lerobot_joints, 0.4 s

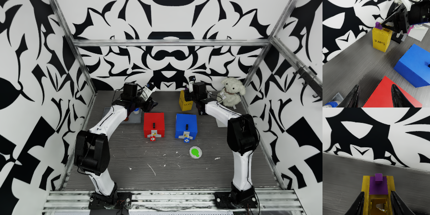R joints 19 122 96 -2 7 3, 593 -118 171, 86 18 -47, 21 -98 2, 38. L joints -13 100 81 -17 29 20, 460 107 221, 55 -65 -53, -76 -65 0, 46. Camera -128 72 892, 63 -1 -78, -1 -100 1
{"right_j1.pos": 19.1, "right_j2.pos": 122.4, "right_j3.pos": 95.8, "right_j4.pos": -2.5, "right_j5.pos": 6.8, "right_j6.pos": 3.0, "right_grip.pos": 42, "left_j1.pos": -13.3, "left_j2.pos": 99.9, "left_j3.pos": 81.4, "left_j4.pos": -16.8, "left_j5.pos": 29.2, "left_j6.pos": 19.7, "left_grip.pos": 51}

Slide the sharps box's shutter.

{"right_j1.pos": 18.4, "right_j2.pos": 122.7, "right_j3.pos": 97.2, "right_j4.pos": -5.2, "right_j5.pos": 5.4, "right_j6.pos": 4.0, "right_grip.pos": 42, "left_j1.pos": -13.3, "left_j2.pos": 99.9, "left_j3.pos": 81.4, "left_j4.pos": -16.8, "left_j5.pos": 29.2, "left_j6.pos": 19.7, "left_grip.pos": 51}
